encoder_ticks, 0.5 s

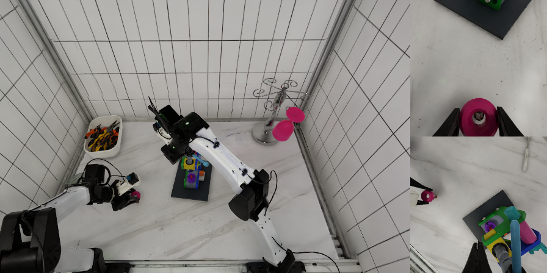R joints 45 127 142 -82 0 0, 345 51 238, 28 28 -92, 72 -69 1, 0. L joints 6 80 35 -26 36 60, 269 230 60, 31 -56 -76, -88 -48 -1, 41. Camera -126 -65 893, 65 0 -76, 0 -100 -1
2564,3495,3664,1114,2048,2047,0,2112,2964,2450,1756,2456,2732,41

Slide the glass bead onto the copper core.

2566,3515,3675,1140,2039,2047,0,2126,2979,2442,1766,2476,2748,0
